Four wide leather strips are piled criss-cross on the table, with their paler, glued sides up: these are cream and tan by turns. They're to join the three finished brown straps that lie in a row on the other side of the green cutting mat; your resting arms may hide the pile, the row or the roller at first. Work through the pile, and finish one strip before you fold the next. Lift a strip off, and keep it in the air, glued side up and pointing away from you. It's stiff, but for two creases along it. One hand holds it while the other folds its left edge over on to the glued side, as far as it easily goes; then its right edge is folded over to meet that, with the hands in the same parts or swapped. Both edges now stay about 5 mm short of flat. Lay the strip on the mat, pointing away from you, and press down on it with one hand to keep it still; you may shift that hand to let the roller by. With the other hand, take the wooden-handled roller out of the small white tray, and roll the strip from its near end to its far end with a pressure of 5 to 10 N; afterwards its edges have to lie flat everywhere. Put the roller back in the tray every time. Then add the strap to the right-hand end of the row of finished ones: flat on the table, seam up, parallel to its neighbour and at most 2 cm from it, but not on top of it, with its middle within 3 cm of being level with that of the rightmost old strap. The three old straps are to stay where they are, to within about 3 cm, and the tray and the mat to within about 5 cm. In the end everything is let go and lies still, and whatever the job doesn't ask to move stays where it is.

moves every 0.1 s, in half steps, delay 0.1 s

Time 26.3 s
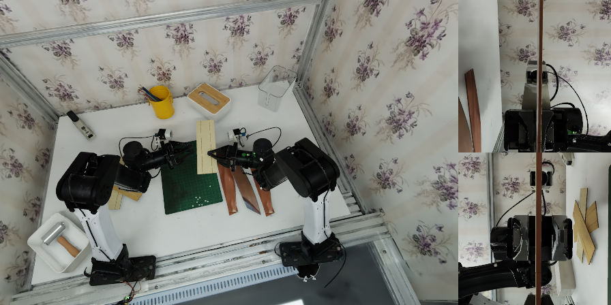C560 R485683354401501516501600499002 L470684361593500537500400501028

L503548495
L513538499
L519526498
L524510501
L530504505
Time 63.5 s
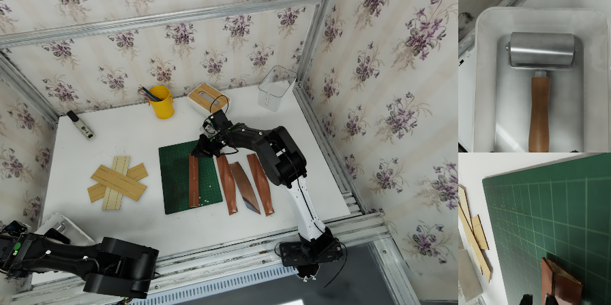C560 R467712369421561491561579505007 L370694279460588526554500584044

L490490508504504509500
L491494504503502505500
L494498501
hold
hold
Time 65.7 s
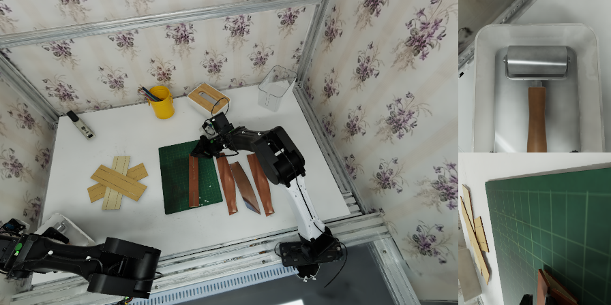C560 R466714370418557492556582508007 L368693280457586529555500583044

R518548484490504488500
R518548484490504488500
R518548484490504488500
R518548484490504488500
R518548484490504488500
R518548484492504488500
R518548484492504488500
R518546484490504488500 L492512506503500507500
R518546484490504488500 L484524515508500512500
R518546484490504488500 L472544526514500522500
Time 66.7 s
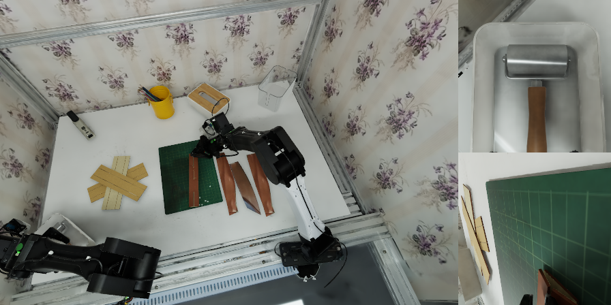C560 R466714370418556492556583509007 L369696280457586529555500583044

R518546484490504488500 L455544537519500533500
R518546484490504488500 L453522535518500531500
R518546484490504488500 L448510531516500530500
R518546484490504488500 L444502529516500530500
R518546484490504488500 L457508525513500523500
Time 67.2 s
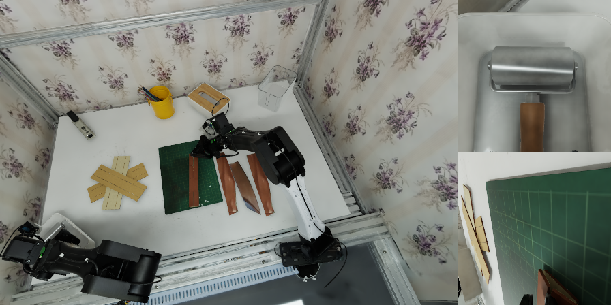C560 R466714370418556492556583509007 L365706283448579534555500584044

R518544484490504488500 L468510522511502517500
R518544484490504488500 L467502519508502518500
R518544484490504488500 L469502518507502516500
R518544484490504488500 L476500515507502514500
R518544484490504488500 L477496513506500512500
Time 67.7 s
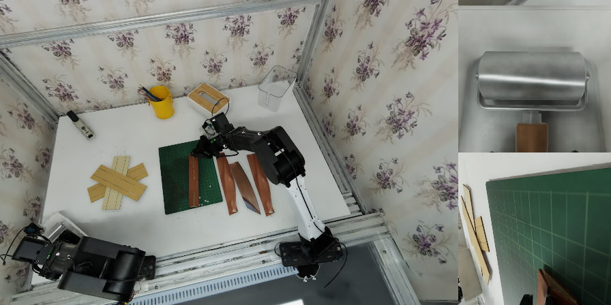C560 R466714370418556492556583509007 L364713285447577535555500583044

R518544484490504488500 L479496512506500512500
R518544484490504488500 L481500512504500509500
R518542484490504488500 L485506511505500507500
R518542484490504488500 L485504511505502507500
R518540484490504488500 L484498509504500509500
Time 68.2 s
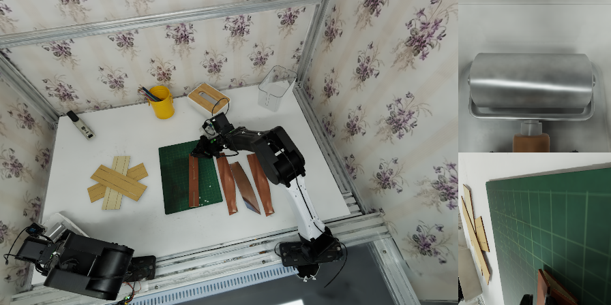C560 R466714370418556492556583508007 L362715286445576536555500584044

R518540484492504488500 L488494508503500507500
R518540484492504488500 L492494506
R518538484490504488500 L492494506
R518538484491504486500 L492494506
R518536484491504486500 L493494505
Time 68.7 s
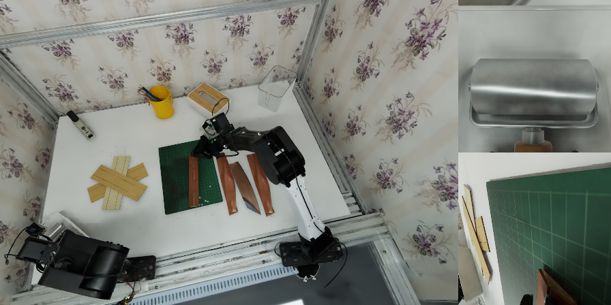C560 R466714370417556492555583508007 L361715286444575537555500583044

R518536484491504486500 L493494505
R518534484491504486500 L493496503
R518534484491504486500 L496496501
R518532484491504486500 L496498499
R518532484491504486500
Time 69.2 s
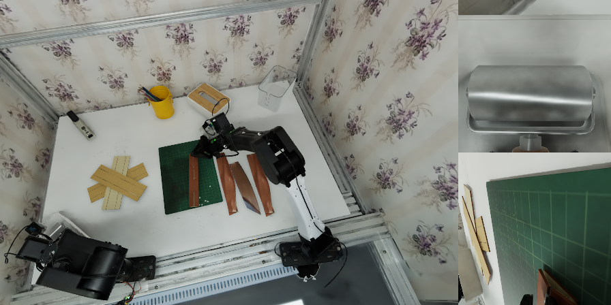C560 R466714370417556492555583508007 L361715287444574537555500583044

R518532484491504486500
R518530484491504486500
R518530484491504486500
R518528484491504486500 L500498500500500500460
R518528484491504486500 L500498500500500500460
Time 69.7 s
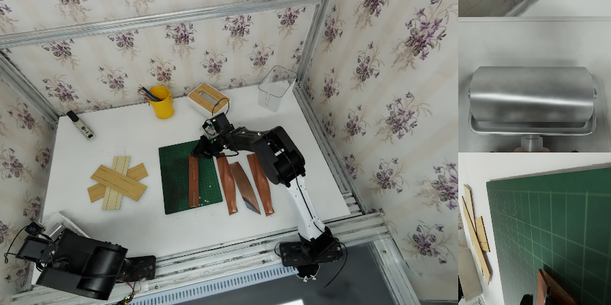C560 R466714370417556492555583508007 L361715287443574537555500584023

R518528484491504486500 L500498500500500500477
R518526484491504486500 L500498500500500500478
R518526484491504486500 L500498500500500500478
R518524484491504486500 L500498500500500500478
R518524484491504486500
R518524484491504486500
R518522484491504486500
R518522484491504486500
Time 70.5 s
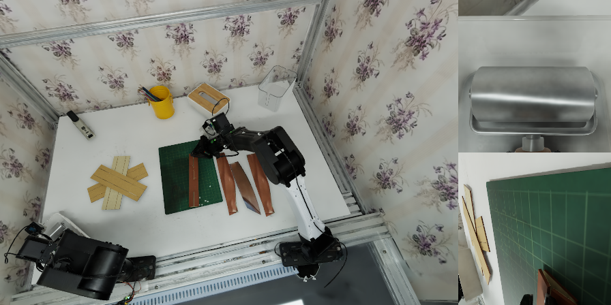C560 R466714370417556492555583508007 L361715286443574537555500584022

R518522484491504486500
R518520484491504486500
R518520484491504486500
R518518484491504486500
R518518486491504486500 L495484503
R518520486493504486500 L492468506
R518518486493504486500 L486444509
R518518486493504486500 L478424514503502505490
R518520484493504486500 L475400513504502509490
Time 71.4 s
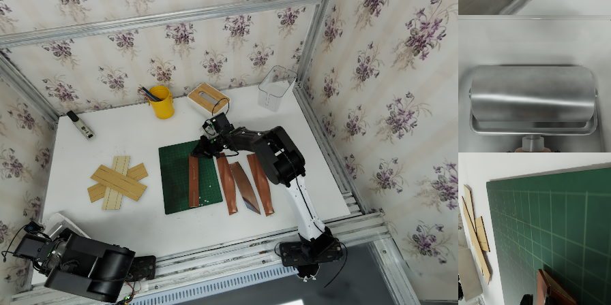C560 R466714370417556492555583508007 L361711287446576536555499584022

R518520484491504486500 L479390510504500509490
R518520484491504486500 L488388508503502505490
R518520484491504486500 L495390505
R518518484493504486500 L511402523498506498490
R518518486493504486500 L526412541497510495490
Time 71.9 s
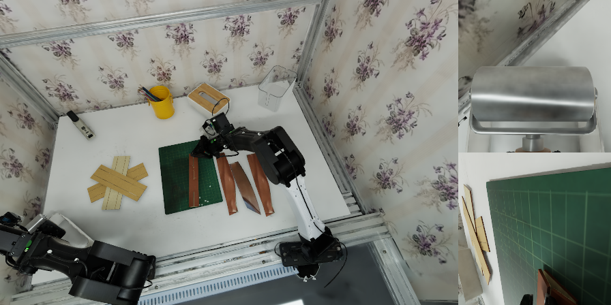C560 R466714370417556492555583508007 L359690288444575536555500583022

R518520484491504486500 L554438580492518490490
R518520484491504486500 L571462604487522485490
R518520484491504486500 L587480614484522482490
R518518486493504486500 L589488606482518482490
R518518486493504486500 L594488591479512485490
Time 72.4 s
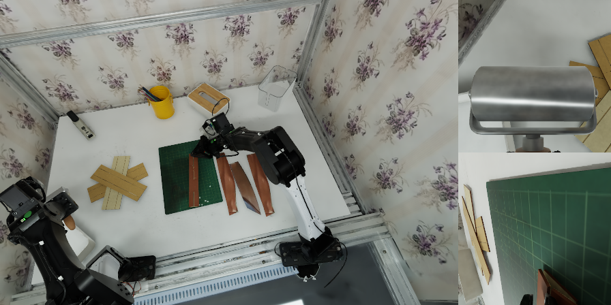C560 R466714370417556492555583508007 L377684311466585540576499565022

R518518486493504486500 L598484585478510487490
R518520484491504486500 L608484576478510487490
R518520484491504486500 L617490563476510487490
R518520484491504486500 L628498543474512488490
R518518486493504486500 L635502530474514488490
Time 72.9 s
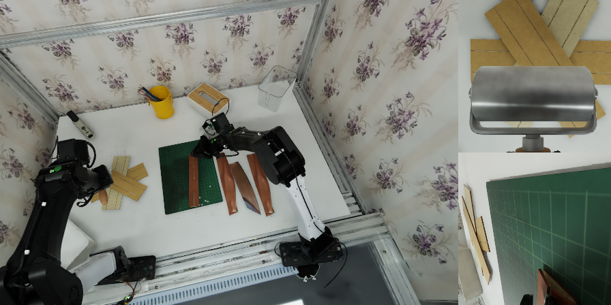C560 R466714370417556492555583508007 L405684328484594529588500548022

R518518486493504486500 L639506513472514490490
R518520484493504486500 L640508499471514491490
R518520484491504486500 L641510483471514491490
R518520484491504486500 L640512468469516491490
R518520484491504486500 L634512452469516493490
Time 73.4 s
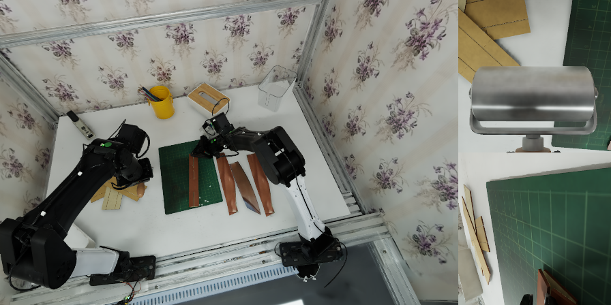C560 R466714370418556492555583508007 L437686329495599513595500530022

R516518485492504488500 L628510443471516493490
R516518485492502488500 L620508431470516495490
R516518485492502488500 L614508421470518497490
R516518485492502488500 L597514425471514500490
R513514489494502490500 L583522431475512501490
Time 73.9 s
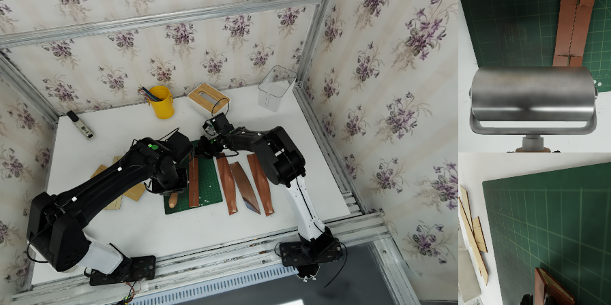C560 R467715369419558492558581507007 L464688318502600499599498512022

R510510492497500495500 L548536451481506502490
R508510494 L522546468487500503490
R506510493 L504552484491498504490
R506510493 L492560490492496506490
R505510495 L492560492492498506490
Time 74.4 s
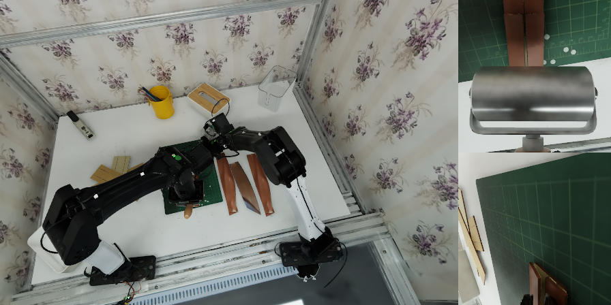C560 R467715369420559492559580506007 L472696312502600492600498508022

R505510495 L491556494495498505490
R505510495 L491538494497498503490
R505510495 L491524494
R505510495 L491514494495498505490
R505510495 L490512492495498505490
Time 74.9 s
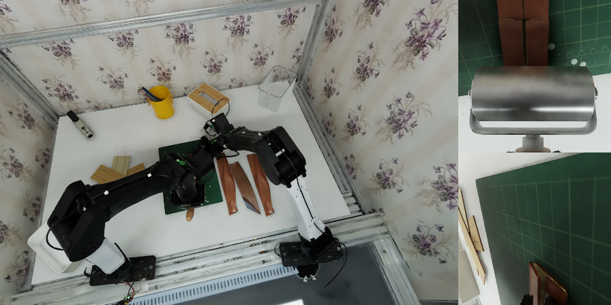C560 R467715369420559492559580506007 L472701313503600493600498508022

R505510495 L486512489494498507490
R505510495 L486512489494498507490
R505510495 L486510489492500506490
R505510495 L488508489495500505490
R505510495 L492504490495500505490
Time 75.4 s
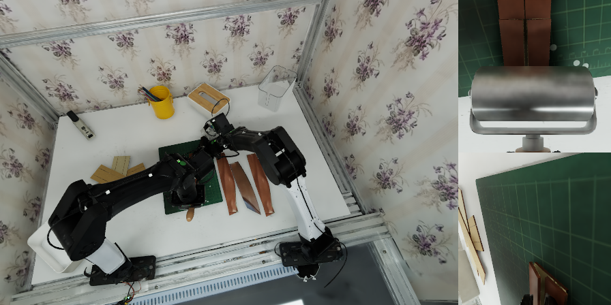C560 R467715369420559492559580506007 L472702312502600492600499509022

R505510495 L494502492
R505510495 L495498495
R505510495 L498498498
R505510495
R505510495
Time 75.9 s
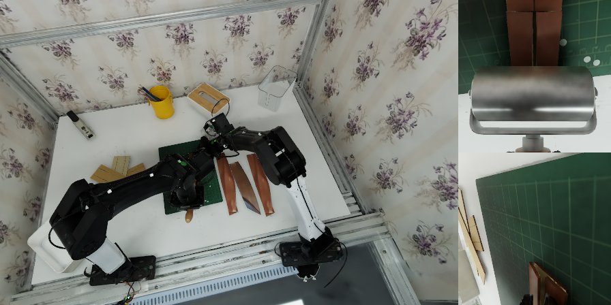C560 R467715369420559492559580506007 L471703311500599490600501509022

R505510495
R505510495 L502498502
R505510495 L502498502
R505510495 L503498503
R505510495 L503498503
R505510495 L503498503
R505510495 L501498504
R505510495 L501498504
R505510495 L502498502
R505510495
R505510495
R505510495
R505510495 L502510500
R505510495 L502524500
R505510495 L502536498
R505510495 L499544494
R505510495 L496544491
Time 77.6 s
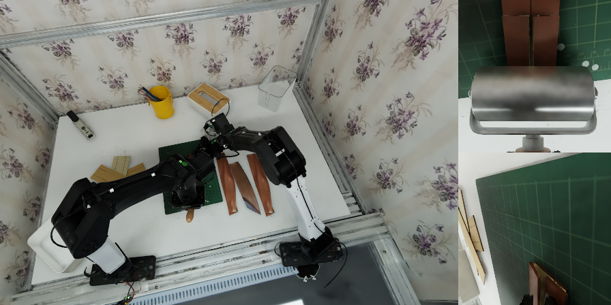C560 R467715369420559492559580506007 L471705312501600490600500509022

R505510495 L496542489
R505510495 L494538488
R505510495 L495536487
R505510495 L493532486
R505510495 L493530486
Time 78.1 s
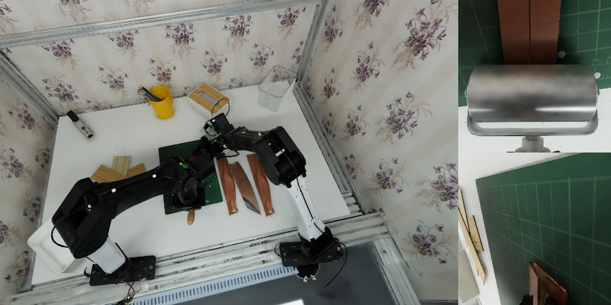C560 R467715369420559492559580506007 L472706312501600492600500510022

R505510495 L492530500
R505510495 L490530516
R505510495 L490532528498500502490
R505510495 L489530539
R505510495 L489530539
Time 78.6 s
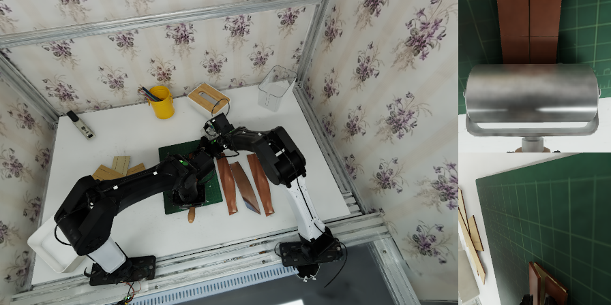C560 R467715369420559492559580506007 L471707316502600492599499512022

R505510495 L489530539497506503490
R505510495 L490530537497506503490
R505510495 L488530534497506503490
R505510495 L488530534497506503490
R505510495 L488530534495506503490
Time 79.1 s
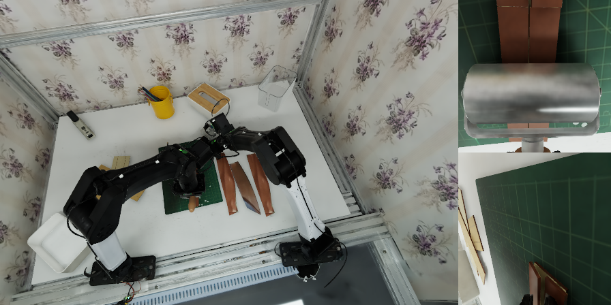C560 R467715369420559492559580506007 L471707326502600494599499512022

R505510495 L488530534495506505490
R505510495 L487530532495506505490
R505510495 L487530530495506505490
R505510495 L485530529493506505490
R505510495 L486532534495504503490
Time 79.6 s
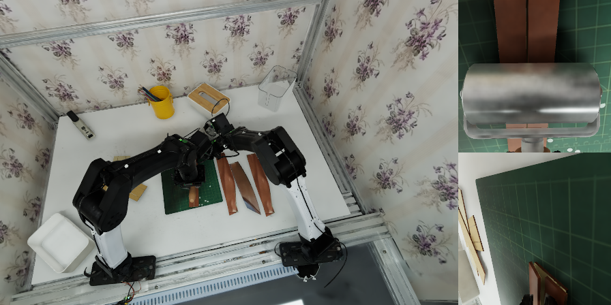C560 R467715369420559492559580506007 L470707334501600494599499511022

R505510495 L487534540497504503490
R505510495 L487534524495504503490
R505510495 L488534518495506505490
R505510495 L487534511493504505490
R505510495 L489534514493504505490
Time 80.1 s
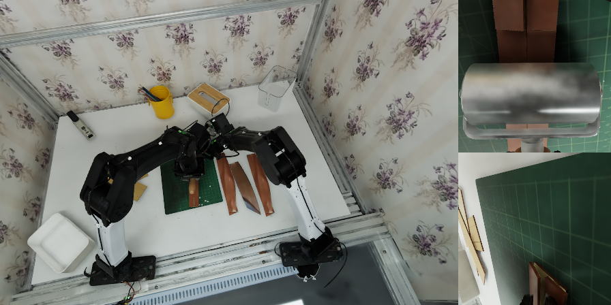C560 R467715369420559492559580506007 L470708342501600497599499511022

R505510495 L488536506493504505490
R505510495 L489536502493504505490
R505510495 L488536499491504504490
R505510495 L489536504491504504490
R505510495 L488538506491504504490
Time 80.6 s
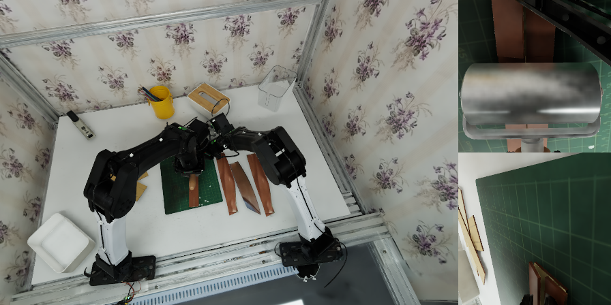C560 R467715369420559492559580506007 L469708346502600498599499511022

R505510495 L489538504491504504490
R505510495 L488538497491502504490
R505510495 L489538495491502504490
R505510495 L490538492491502504490
R505510495 L490538490491502504490
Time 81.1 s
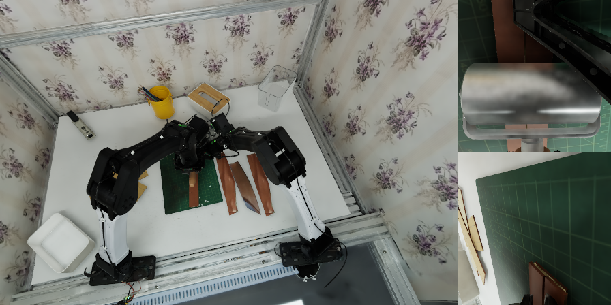C560 R467715369420559492559580506007 L469708348501600497599499510022

R505510495 L490538490491502504490
R505510495 L490540490491502504490
R505510495 L490538490491502504490
R505510495 L490536490493502505490
R505510495 L500500500500500500490
R505510495
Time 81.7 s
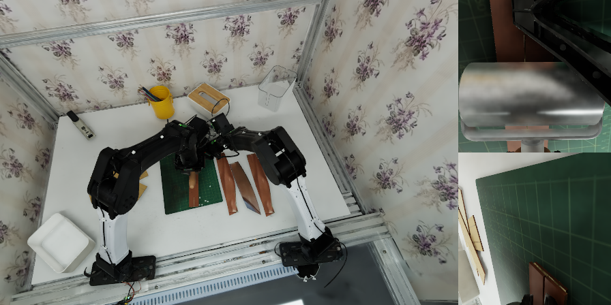C560 R467715369420560492559580506007 L469708348501600497600499510022

R505510495
R505510495
R505510495
R505510495
R505510495
R505510495
R505510495
R505510495
R505510495
R505510495
R505494495
R505480495
R519454496497502497500
R529430500500504500500
R556408504502512502500
R576388509506516508500
R585384488510520512500
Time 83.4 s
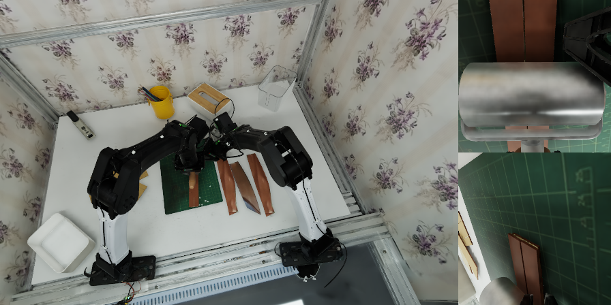C560 R478712365427568493568573496007 L469708347501600496600499509022

R580392471515522516500 L502502502
R545414436517522516500 L501502504
R509424422519522517500 L502502502
R476428417522524519500
R458426415524524522500
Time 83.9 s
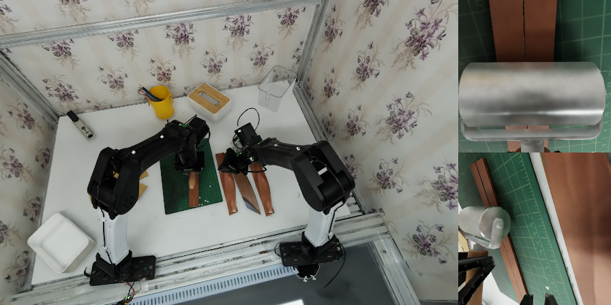C560 R495706344432573502572567484007 L469708347501600496600499509022

R440428429523524524500
R425430440523526526500
R402438462521520527500
R390446471516516528500
R390452496514514530500
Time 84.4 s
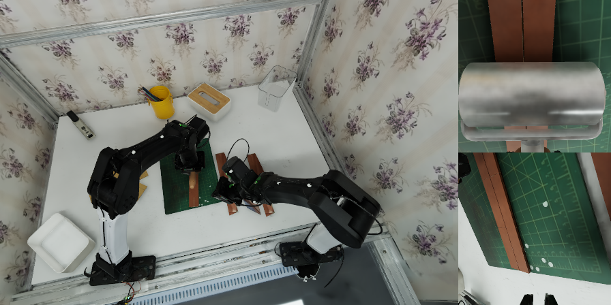C560 R487706322434575511573566483007 L469708348502600497600499510022

R394462507512512529500
R403462521512510529500
R404454528513506534500
R415440530513504536500
R428434529511502533500
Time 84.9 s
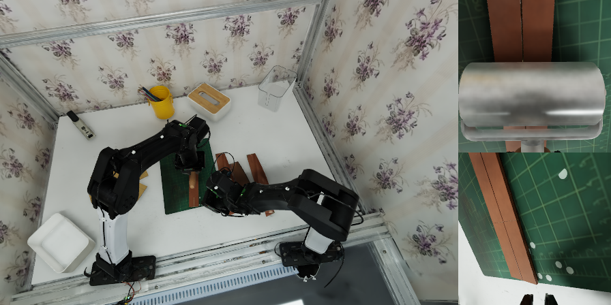C560 R480713319437576515573565480007 L469708348502600497600499510022

R435430524511500533500
R438430521509498533500
R440432519509496531500
R441434517509496531500
R446440514508496528500
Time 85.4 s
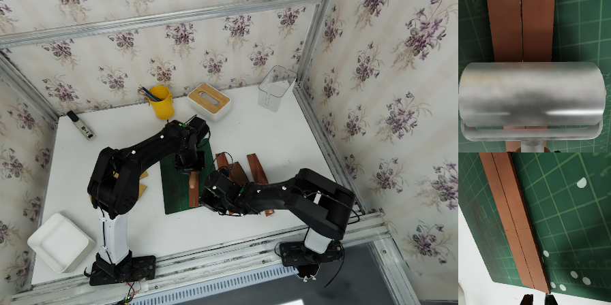C560 R477709321434573518570569480007 L469708348502600497600499510022

R461456508505496522500
R475472503503496515500
R485482501502498509500
R491490502503498507500
R496494501
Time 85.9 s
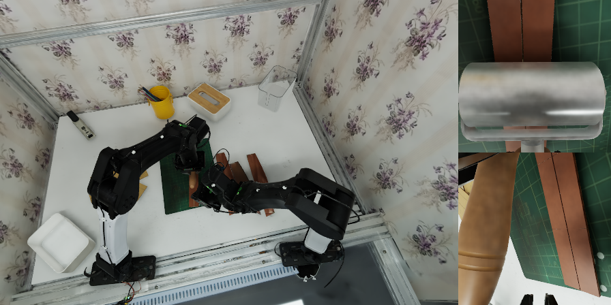C560 R472704322427566518563575483007 L469709348502600497600499510022

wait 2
R504504499
R504504499
R504504499
R504504499
R504504501
R504504499
R504504499
R504504499
R504504499
R504504501
R504504499
R504514499
R506526499
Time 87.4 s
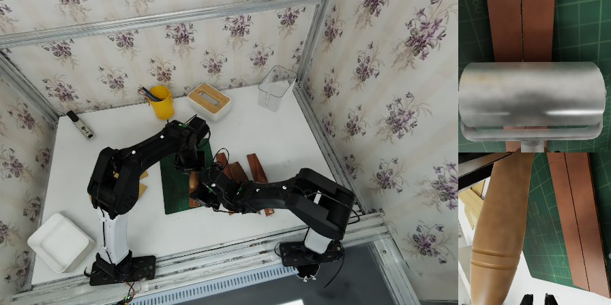C560 R471704322426565518563576484007 L469709348502600497600499510022

R504538501
R502546502
R501544506
R499534506
R496522507
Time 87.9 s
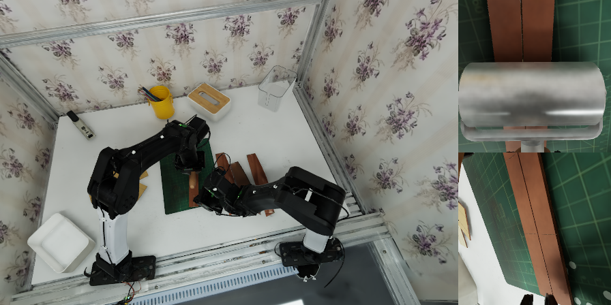C560 R473713321428567517565574483007 L469709348502600497600499510022

R494518507503500505500
R496518507
R496518507
R501526504
R505534503
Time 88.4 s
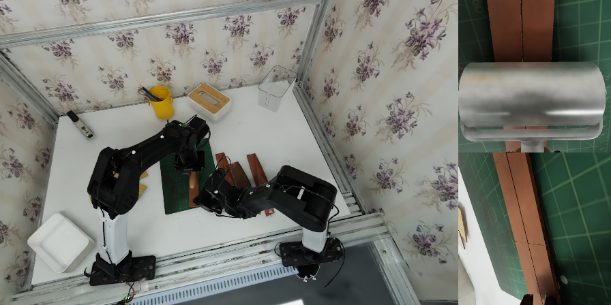C560 R472715322425564518562577485007 L469709348502600497600499510022

R510540500
R515542499495502495500
R519542496494502490500
R519542496494502488500
R519540496492502488500
